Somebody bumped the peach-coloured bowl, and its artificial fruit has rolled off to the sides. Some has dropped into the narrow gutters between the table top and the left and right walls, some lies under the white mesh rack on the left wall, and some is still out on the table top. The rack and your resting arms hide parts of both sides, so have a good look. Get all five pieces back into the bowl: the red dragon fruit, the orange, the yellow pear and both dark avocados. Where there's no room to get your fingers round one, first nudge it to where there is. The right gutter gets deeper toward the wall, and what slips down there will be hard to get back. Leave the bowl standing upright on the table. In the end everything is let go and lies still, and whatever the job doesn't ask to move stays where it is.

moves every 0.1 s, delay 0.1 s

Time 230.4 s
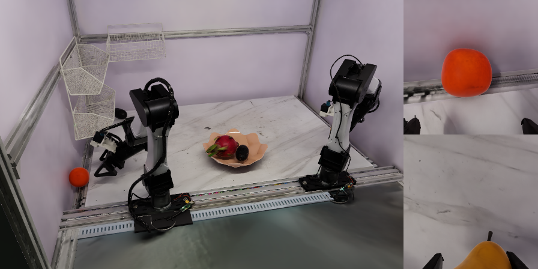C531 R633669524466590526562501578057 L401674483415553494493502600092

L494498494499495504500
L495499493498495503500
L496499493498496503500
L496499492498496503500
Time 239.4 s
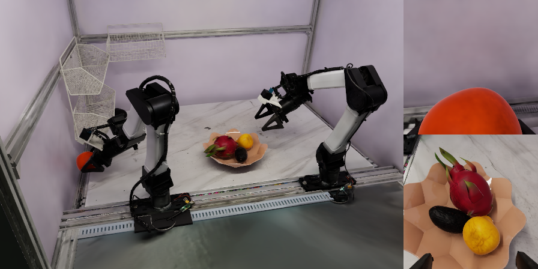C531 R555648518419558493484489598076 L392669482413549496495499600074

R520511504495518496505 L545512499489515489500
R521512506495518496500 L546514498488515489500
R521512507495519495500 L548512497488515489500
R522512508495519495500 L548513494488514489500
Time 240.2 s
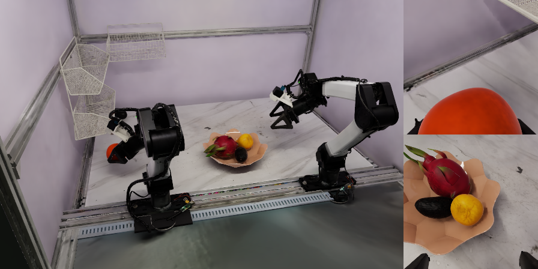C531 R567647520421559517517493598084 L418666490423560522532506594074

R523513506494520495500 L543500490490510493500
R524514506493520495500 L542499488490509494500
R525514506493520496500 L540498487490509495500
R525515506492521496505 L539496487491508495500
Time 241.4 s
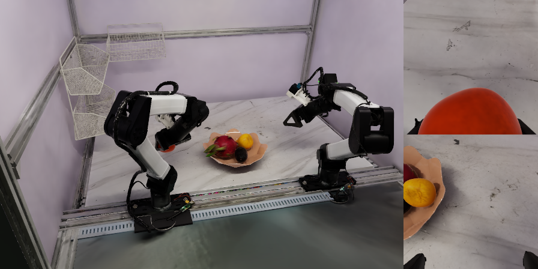C531 R586647525443564551565498576090 L465659496453577544574507567074

R527514506493521497500 L533496489492510499500
R527513506494521497500 L533496491492511499500
R527512506494521496500 L533496492492511500500
R526512506494520496500 L533497492492512500500
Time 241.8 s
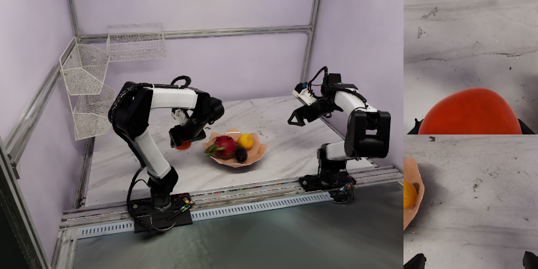C531 R593648526453566558578500563090 L480657496465581547584505554074

R526512506495520497500 L534498492491513500500
R526510507496520497500 L533499493492513500500
R520508505497515497500 L534500494492514500500
R514509504497510497500 L536502495492516500500
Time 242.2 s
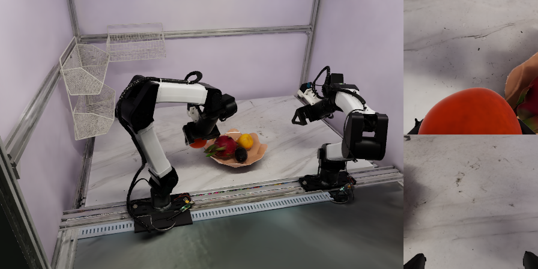C531 R598649527463569562586501550090 L494655496476585548591503542074

R510508503498507498500 L536503496493517500500
R508507503499505498500 L537506496493518499500
R507507503499505498500 L538508496493520499500
R507507503499504498500 L533509496493518499500
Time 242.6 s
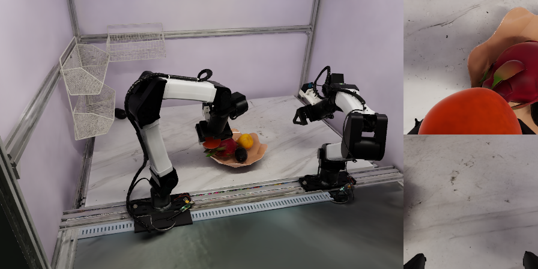C531 R600649527466570563588501547090 L507656495487588546597501526074

R506506503499503498500 L534514497493520498500
R504504503 L535519496493522498500
R502502503 L527517496494518499500
R501501503 L522524495494519499500
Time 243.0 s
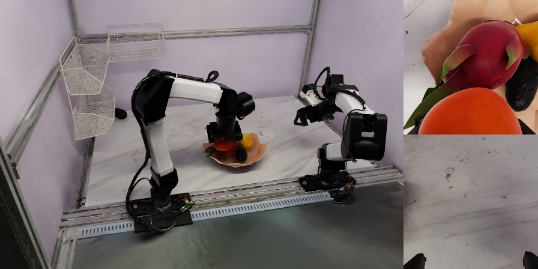C531 R601650527469571563590500544090 L518659496499590543600497508074

R500500502 L517531494494519498500
L510534494494518499500
L506533494494515500500
L502521497496510501500
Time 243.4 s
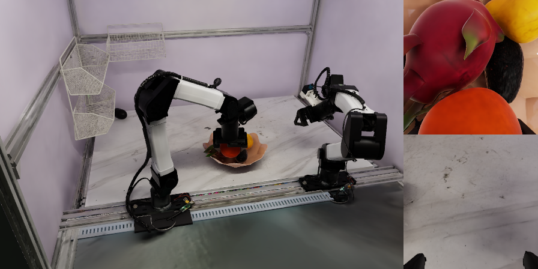C531 R601651528470571563590500543090 L525666494510592538599493491074

L500513498498506501500
L497510497498503502514
L494510496498502503511
L491510495497501504507
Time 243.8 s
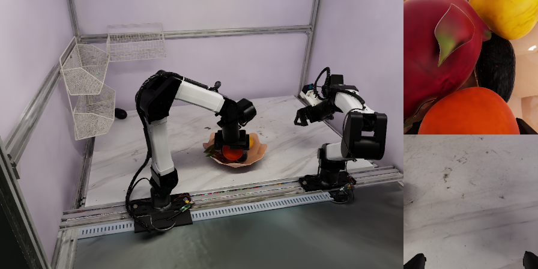C531 R601651528470571563590500543090 L527668495515592537598490485081

L490511495497501505500
L491509495497500504500
L493507496498500503500
L493495494499500503500
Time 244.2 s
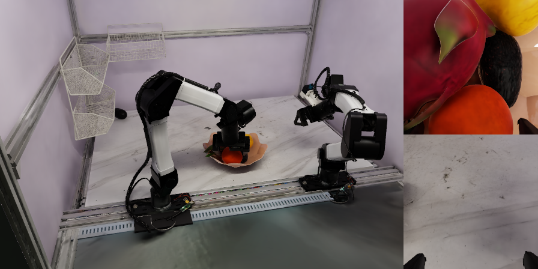C531 R601651528470571563590500543090 L526669494514593535598492484085

L494484491
L495471490501500500500
L497461493503499498500
L499458494504499496500
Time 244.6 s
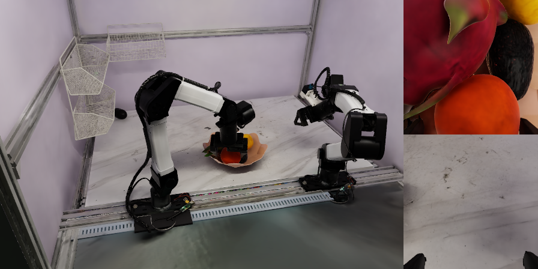C531 R601651528470571563590500543090 L523668492510594533598495483085

L499466497504498497500
L497473499505498498500
L497476502506498497500
L499475504507498496500
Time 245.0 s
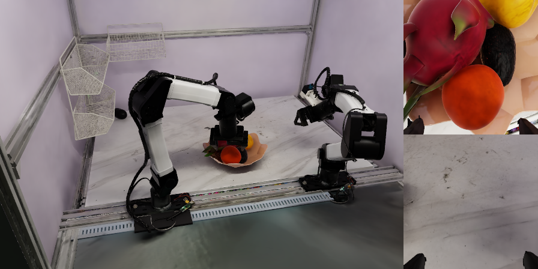C531 R601651528470571563590500543090 L523661490512593534598494482085

L501474505507498495500
L502475506507499495500
L502476506507499496500
L502475506508499496500
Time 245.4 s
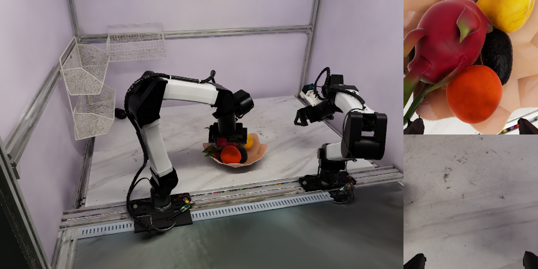C531 R601651528470571563590500543090 L522657491514592537598492483085

L502476506508499496500
L502479505507499496500
L502481504506499496500
L503483504505499497500
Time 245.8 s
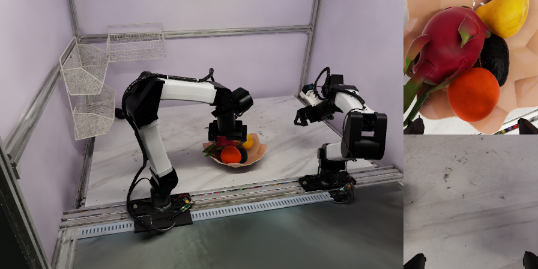C531 R601651528470571563590500544090 L522655491515591539598491483085

L503484504505499497500
L503485504504499497500
L503485503504499497500
L503487503504499497500
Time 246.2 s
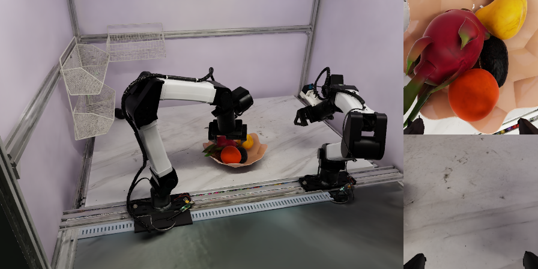C531 R601651528469571563590500544090 L523654492515590540598491483085

L501491502503500498500
L500496501
hold
hold
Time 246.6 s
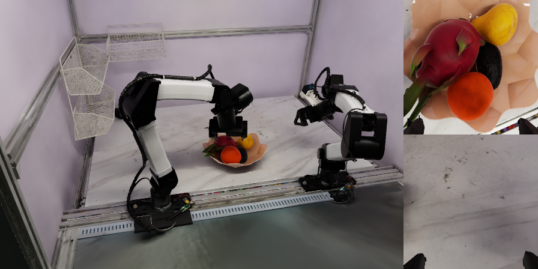C531 R601651528469571563590500544090 L523651492517588543598490482085

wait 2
L490501510501497501500
L479501521502495502500
L470501529502493503500
L465502533503493504500
L468505529503495504500
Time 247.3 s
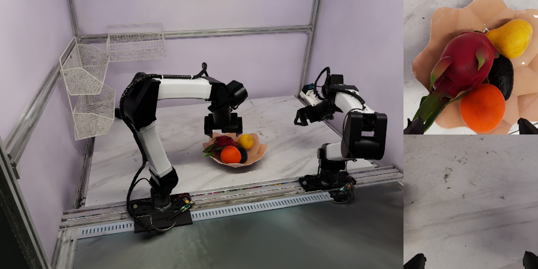C531 R601651528469571563590500544090 L517650499513588546599491490085

L468507528503495504500
L468507528504495504500
L469506529504496504500
L469506529504496504495
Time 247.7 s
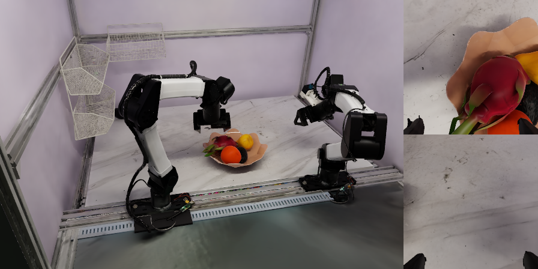C531 R601651528469571563590500544090 L506651508505587549600495499085

L469506530504496504495
L470508530504496504500
L470510531504496505500
L469513531503495505500
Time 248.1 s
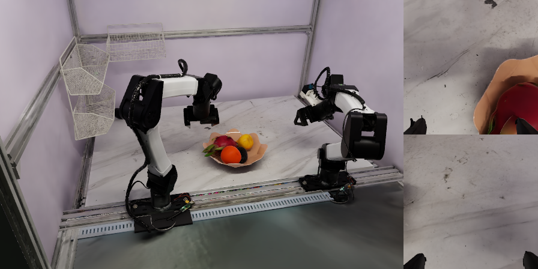C531 R601651528469571563590500544090 L496650517499585553600497507081

L470515531503495505500
L469515531503495505500
L469514532504495505500
L469514532504495504500
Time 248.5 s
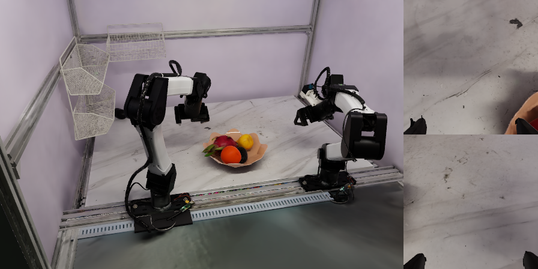C531 R601651528469571563590500544090 L485652527491583555599501516081

L468514533504495504494
L468513533504495504494
L469512533504495504500
L469510534505495504500
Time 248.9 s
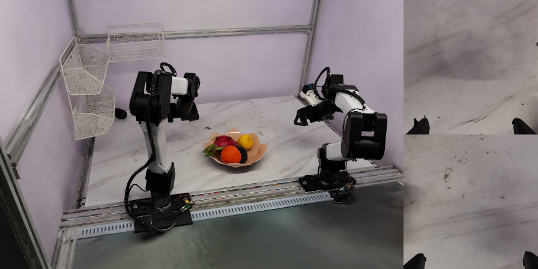C531 R601651528469571563590500544090 L474656536483581556597504524075

L469506536506495504500
L469503538507495504500
L468501539508495504500
L467502539508494503500
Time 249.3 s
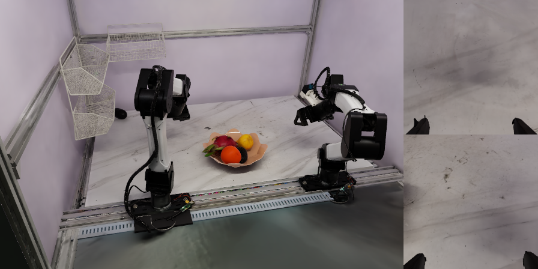C531 R601651528469571563590500544090 L464659544475579556595507531075

L467502537508494503500
L466502538508494504494
L465502537508494504494
L466502537507494504500
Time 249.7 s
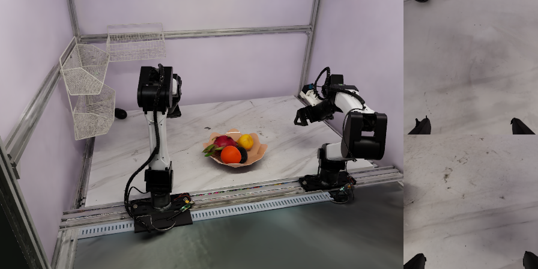C531 R601651528469571563590500544090 L453660554468576557592508539071

L465502537507494504500
L464503537507494504500
L465504535507494503500
L464505534507494503500
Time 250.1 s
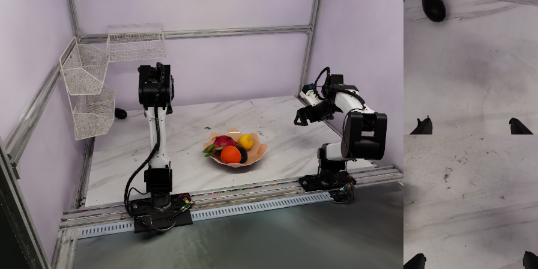C531 R601651528469571563590500544090 L443661564461572558588509547070

L464505534507494503500
L464506534507494504500
L464507534507494504500
L463509533507494504500
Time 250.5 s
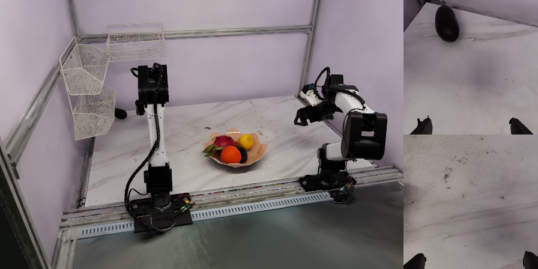C531 R601651528469571563590500544090 L432663573455568558584509554070

L463509532507495503500
L463510532508495503500
L462511532508495503500
L464511531508495503500
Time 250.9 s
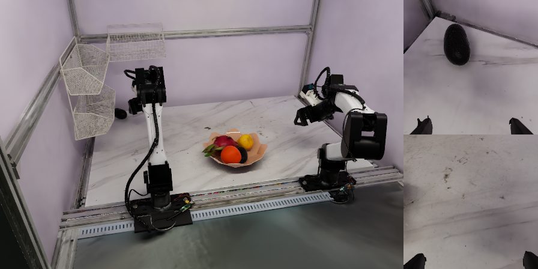C531 R601651528469571563590500544090 L421665582449563559579508560070

L466513529507496502500
L471513525506497502500
L475512521506498501500
L479512518505498501500
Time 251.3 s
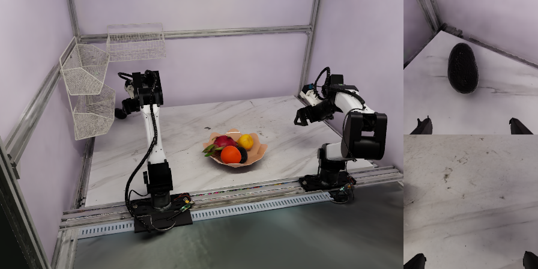C531 R601651528469571563590500544090 L411668590445559559576505565070

L484511514505499501500
L487511513504500501500
L488511511504500500500
L488511511504500500500
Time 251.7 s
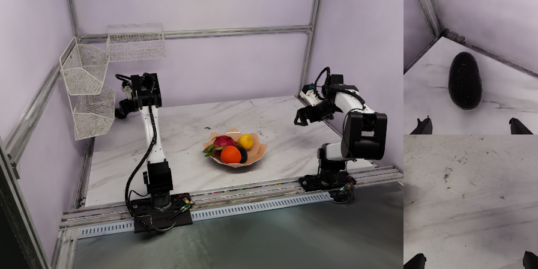C531 R601651528469571563590500544090 L407669594444557560575504566070

L489511510504500500500
L489512510504501500500
L490512510504501500500
L491511510504501499500
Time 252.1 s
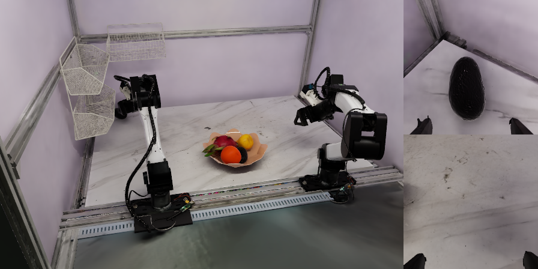C531 R601651528469571563590500544090 L405671595443556560574503567070

L494510508503501499500
L496508507503502499500
L498508506502502499500
L498509506502502499500
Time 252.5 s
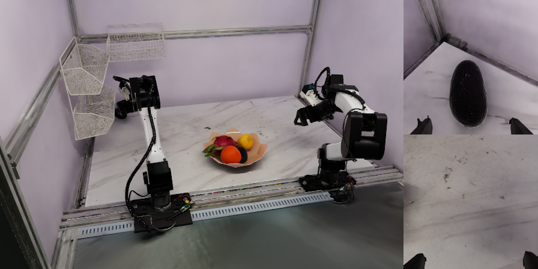C531 R601651528469571563590500544090 L404671596442555560573503568070

L498509506502502499500
L498509504
L498506502
L499501502
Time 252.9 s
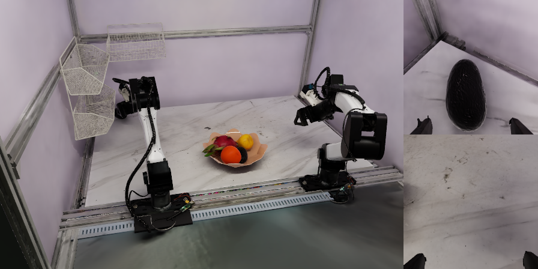C531 R601651528469571563590500544090 L403673597443555561574501567070

hold
hold
hold
hold
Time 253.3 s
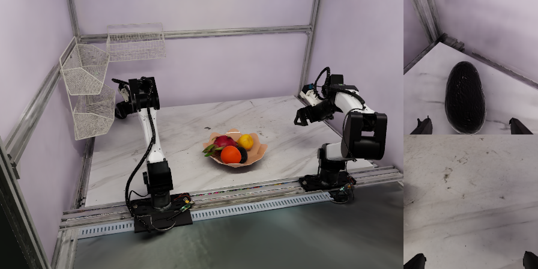C531 R601651528469571563590500544090 L403673598444555562574500567070

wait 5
L494506503
L488512507
L481518512
L475523513
L477522512
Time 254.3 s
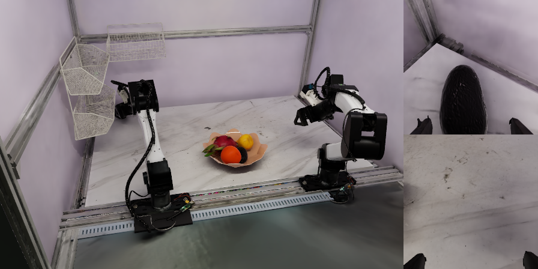C531 R601651528469571563590500544090 L400677601443554562574500567070

L481520510
L489515508
L493511506
L497506503
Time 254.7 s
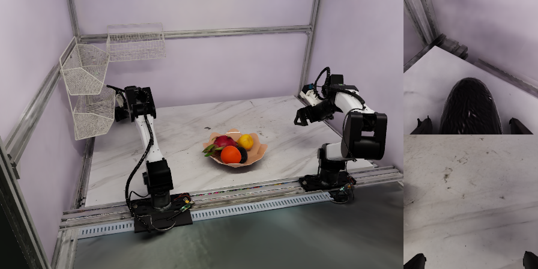C531 R601651528469571563590500544090 L394683605443553562574500567070

L498504500
L498502498498500499494
L498502498498500499494
L498502498499500500488
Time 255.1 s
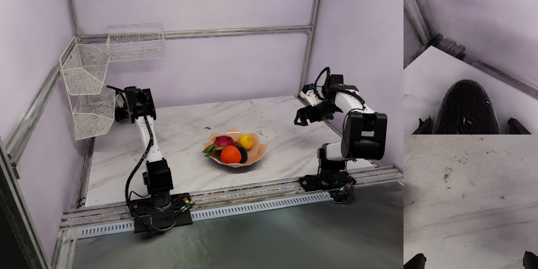C531 R601651528469571563590500544090 L393684606443554563574500567066

L498502497499500500488
L498503497499500500488
L499503497499500499488
L500503498499500499488
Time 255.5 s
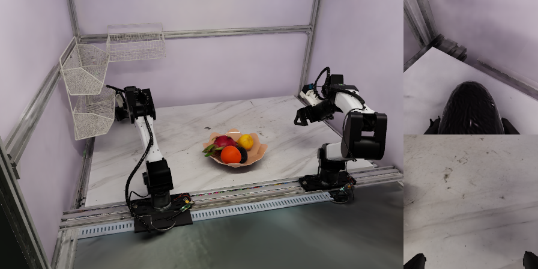C531 R601651528469571563590500544090 L393684606443554562574500567050

L501503498499500499488
L501503499499500500488
L501502499499500500488
L501502499499500500494
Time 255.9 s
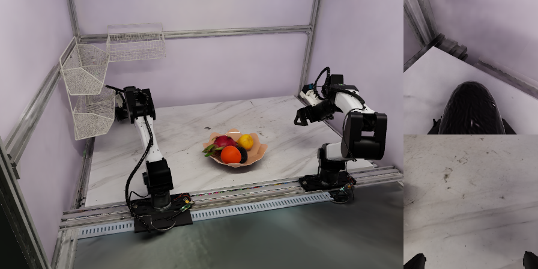C531 R601651528469571563590500544090 L393684606444554562574500567046

L501502499499500500494
L505496498499500500494
L509490497499500500504
L515479496
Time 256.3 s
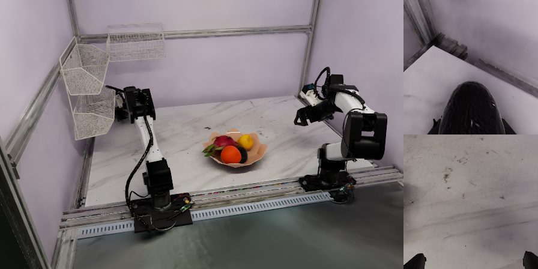C531 R601651528469571563590500544090 L393684606444554562574500567046

L519469493
L522461494
L524453497
L515455500504499501500
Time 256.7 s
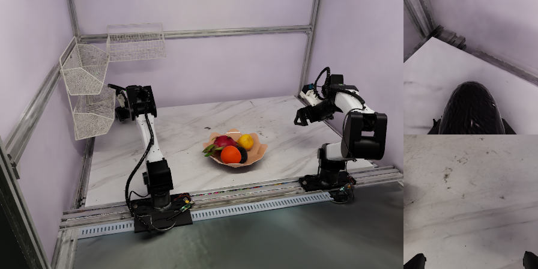C531 R601651528469571563590500544090 L397683603445558560575503566046

L506459501506498501500
L500465501506497502500
L499470501505497502500
L498470501505497502500
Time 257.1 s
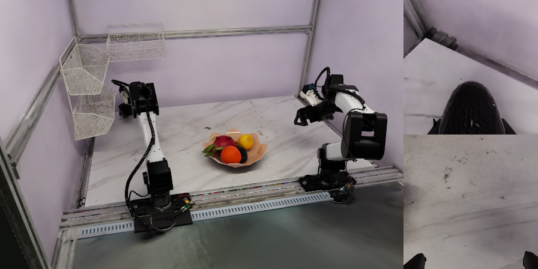C531 R601651528469571563590500544090 L401680603446559560576503565046

L498469501506497502500
L498470502506498501500
L498475502505498501500
L499486502503499501500
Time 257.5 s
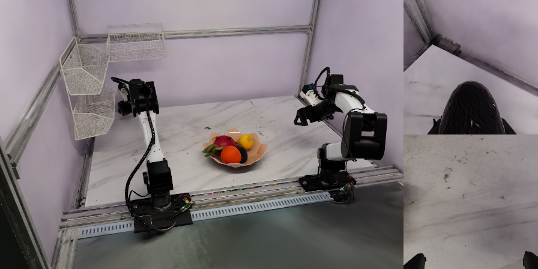C531 R601651528469571563590500544090 L401674603444556561575502567046

L500498502
L500503501
L499503501
L500503502
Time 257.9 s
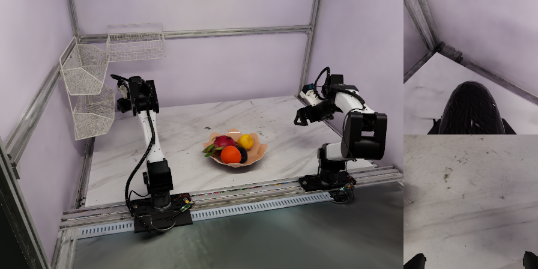C531 R601651528469571563590500544090 L400671603443555561574501567046

L500503502
L500503502
L500503501
L500504501
L501505501
L500505501
L514503494498504499500
L526502486495507499500
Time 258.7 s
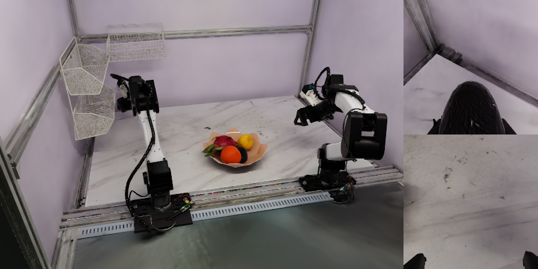C531 R601651528469571563590500544090 L400671603443554562574501567046

L537500480493510499500
L544485480495512499500
L546470483498513500500
L544467483499513500500
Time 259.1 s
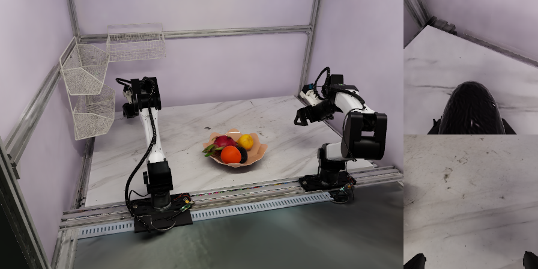C531 R601651528469571563590500544090 L410676596449562559578506562046

L542473481498513500500
L542480478497513499500
L542486476496513499500
L543486475496513499500
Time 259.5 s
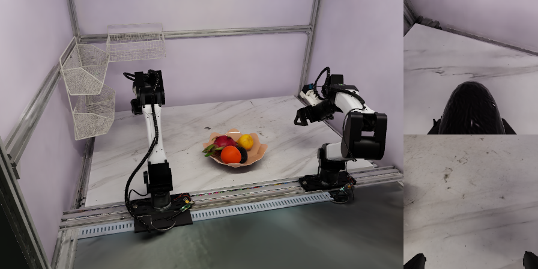C531 R601651528469571563590500544090 L422670590456564563585507552046

L544485475496513499500
L543485474496513499500
L543486472495513499500
L542489470494513499500
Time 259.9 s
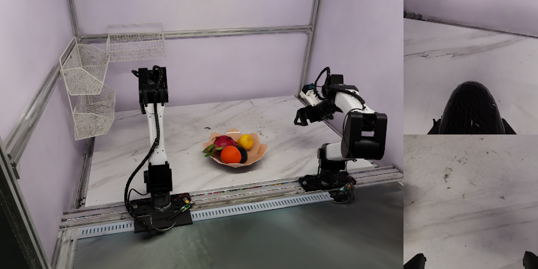C531 R601651528469571563590500544090 L435666583463566566590508542046

L542492469493513499500
L542493468493512499500
L542494466493512499500
L542495466493512499500
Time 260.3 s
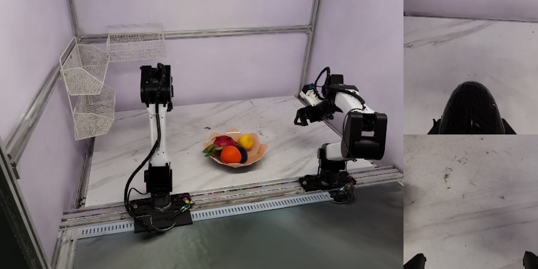C531 R601651528469571563590500544090 L448663576471569567594509531046

L541495465493513499500
L540495465493513499500
L539496464493512499500
L540497463493512499500
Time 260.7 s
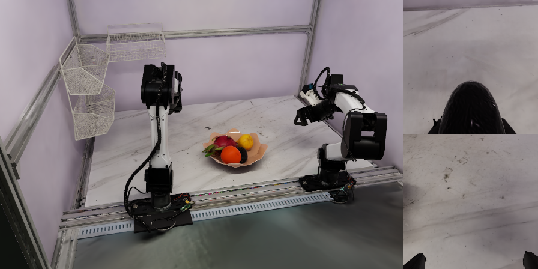C531 R601651528469571563590500544090 L460660568479571567597510520046

L540498463493512499500
L539499462492512499500
L538499462492512499500
L537500461492512499500
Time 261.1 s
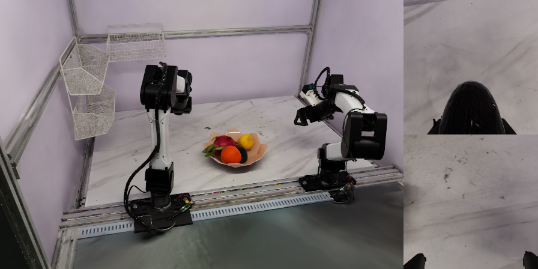C531 R601651528469571563590500544090 L473657560487573567599510508046

L536501460492512499500
L536502460492511499500
L536502460492511499500
L535502460493511499500
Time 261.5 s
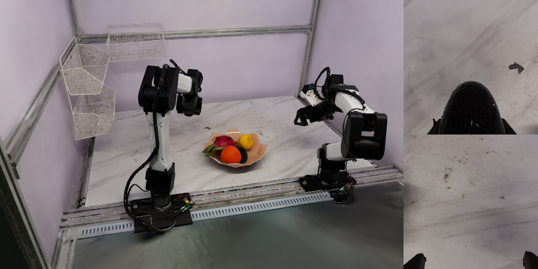C531 R601651528469571563590500544090 L485654552496576565599510495046

L534503460493510499500
L533503460492510499500
L533503460492510499500
L532504460492510500500
